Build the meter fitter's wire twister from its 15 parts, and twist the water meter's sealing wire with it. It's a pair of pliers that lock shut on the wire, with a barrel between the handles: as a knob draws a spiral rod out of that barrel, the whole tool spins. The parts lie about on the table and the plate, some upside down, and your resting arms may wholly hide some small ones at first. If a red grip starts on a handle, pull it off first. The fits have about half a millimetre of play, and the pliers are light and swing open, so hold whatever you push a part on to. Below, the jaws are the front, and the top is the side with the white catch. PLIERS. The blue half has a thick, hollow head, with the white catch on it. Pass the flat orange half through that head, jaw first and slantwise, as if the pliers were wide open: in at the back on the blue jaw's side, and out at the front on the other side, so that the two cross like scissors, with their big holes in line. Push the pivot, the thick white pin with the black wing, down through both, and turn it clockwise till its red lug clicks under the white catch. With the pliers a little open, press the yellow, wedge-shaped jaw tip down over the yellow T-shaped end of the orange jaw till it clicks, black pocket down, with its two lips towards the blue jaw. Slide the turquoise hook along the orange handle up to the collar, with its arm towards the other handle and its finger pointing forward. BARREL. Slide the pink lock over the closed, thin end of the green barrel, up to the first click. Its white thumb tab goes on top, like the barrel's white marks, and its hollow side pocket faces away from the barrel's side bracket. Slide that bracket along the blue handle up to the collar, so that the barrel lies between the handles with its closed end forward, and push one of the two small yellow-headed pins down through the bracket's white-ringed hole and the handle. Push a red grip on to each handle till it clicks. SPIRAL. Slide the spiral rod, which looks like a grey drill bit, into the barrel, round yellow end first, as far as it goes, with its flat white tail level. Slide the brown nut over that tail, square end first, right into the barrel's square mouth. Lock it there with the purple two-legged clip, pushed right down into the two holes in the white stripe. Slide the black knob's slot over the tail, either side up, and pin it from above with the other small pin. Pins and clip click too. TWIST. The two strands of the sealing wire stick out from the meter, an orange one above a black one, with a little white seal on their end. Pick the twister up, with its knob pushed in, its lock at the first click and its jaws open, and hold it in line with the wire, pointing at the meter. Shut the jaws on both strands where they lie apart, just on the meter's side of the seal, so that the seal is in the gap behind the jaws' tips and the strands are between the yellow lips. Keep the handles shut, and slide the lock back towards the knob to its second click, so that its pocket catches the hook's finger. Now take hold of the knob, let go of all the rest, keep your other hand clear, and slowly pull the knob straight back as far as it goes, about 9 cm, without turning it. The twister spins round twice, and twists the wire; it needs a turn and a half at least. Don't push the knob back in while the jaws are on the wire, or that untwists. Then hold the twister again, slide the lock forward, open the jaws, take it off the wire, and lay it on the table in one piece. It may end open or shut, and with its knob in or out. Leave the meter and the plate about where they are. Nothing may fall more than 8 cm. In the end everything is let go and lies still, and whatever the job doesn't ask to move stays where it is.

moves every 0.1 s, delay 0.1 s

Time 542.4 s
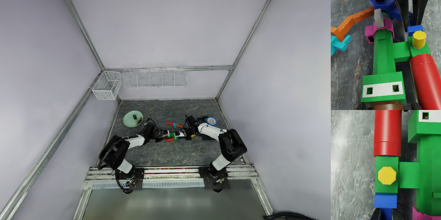C552 R528713341440580497482489598011 L498706342579556526515522404041

R523525489494505488490 L463508508488483505500
R523525487494505488518 L455512514485476506500
R523524486493504488518 L450512518485472507500
R526524483492503487515 L449510519486470508500
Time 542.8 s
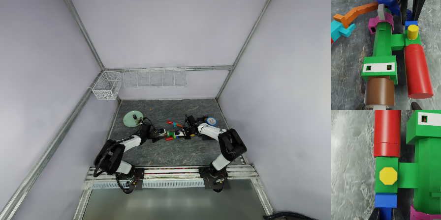C552 R527712343439579501483485597028 L491707342575560528526512404041

R529524476489503486500 L447509520487469508500
R532513476489502486500 L445509518487468508511
R535502477490501486500 L444510517487467508511
R536494480491501487500 L444510513487467508507
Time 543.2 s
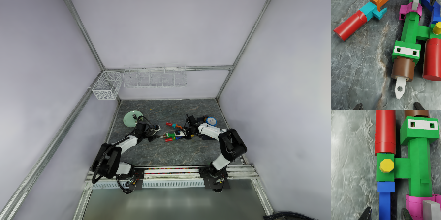C552 R531713342441581499485490598028 L480707346566566537548501412051

R533487484493501488500 L443510511487467508500
R526493486494500489500 L442510508487467508500
R522502484494500489500 L442510506487467508500
R519510481493500489500 L442510502488467508500
